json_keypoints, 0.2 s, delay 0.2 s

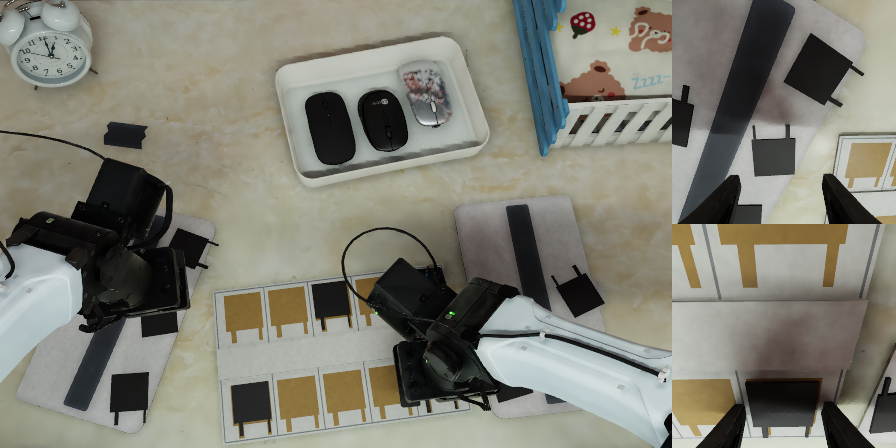R 166 -115 17, -2 -1 -100, 12 -99 1, 53. L 262 224 59, 15 -4 -99, 14 -99 7, 58. Camera 10 13 868, 39 -1 -92, 0 -100 1
{"right": {"points": [168.7, -113.9, 136.7, 161.7, -78.8, 16.5, 170.7, -150.9, 16.9]}, "left": {"points": [243.9, 229.2, 177.5, 267.4, 185.2, 61.6, 256.1, 262.5, 56.4]}}

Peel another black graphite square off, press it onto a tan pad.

{"right": {"points": [167.4, -116.2, 161.4, 168.9, -72.7, 44.0, 177.9, -143.3, 39.6]}}
